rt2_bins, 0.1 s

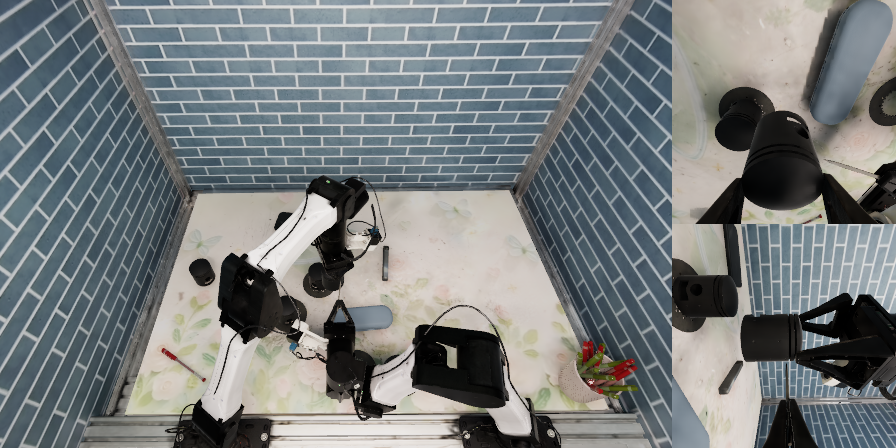R 244 52 138, 100 -1 0, 0 2 100, 2. L 338 66 163, -2 1 -100, -95 -32 1, 56. Camera -130 62 889, 64 0 -77, -1 -100 0

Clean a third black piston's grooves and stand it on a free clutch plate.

0 128 128 128 128 128 128 255 128 128 128 128 128 128 213
